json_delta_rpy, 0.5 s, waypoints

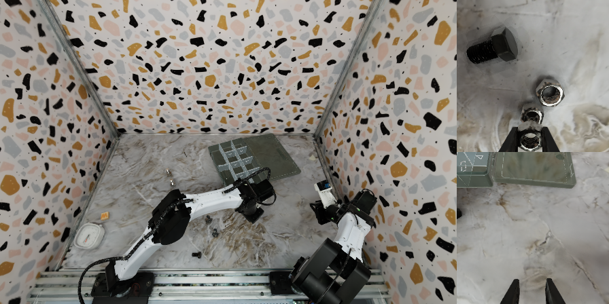R 246 -397 123, 68 24 -69, 33 -94 0, 25. L 247 -153 35, 15 -17 -97, -74 -67 0, 21. Camera -131 -47 883, 65 -2 -76, -1 -100 1

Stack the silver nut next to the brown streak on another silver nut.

{"right": {"position": {"x": 0.0, "y": -0.1, "z": 0.1}, "rotation": {"roll": -0.1, "pitch": -0.1, "yaw": 0.0}}, "left": {"position": {"x": 3.5, "y": -6.5, "z": 7.0}, "rotation": {"roll": -1.0, "pitch": -1.0, "yaw": -0.2}, "grip": 0.00}}
